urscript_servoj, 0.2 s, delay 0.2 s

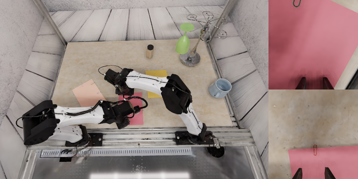R joints 59 126 104 -60 11 62, 270 72 55, 25 1 -97, -7 -100 -3, 33. L joints -67 77 33 -29 -2 -1, 107 74 15, 15 -25 -96, -91 -42 -4, 22. Camera -122 9 825, 47 1 -88, -1 -100 -2
servoj([1.0373, 2.2073, 1.8125, -1.0408, 0.1936, 1.0794]) # right
rq_move(166) # right
servoj([-1.1675, 1.3521, 0.5830, -0.5002, -0.0313, -0.0192]) # left
rq_move(196) # left

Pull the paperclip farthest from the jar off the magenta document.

servoj([1.0369, 2.2404, 1.8234, -1.0444, 0.2210, 1.0845]) # right
rq_move(164) # right
servoj([-1.1719, 1.3881, 0.5477, -0.4659, -0.0049, -0.0043]) # left
rq_move(197) # left
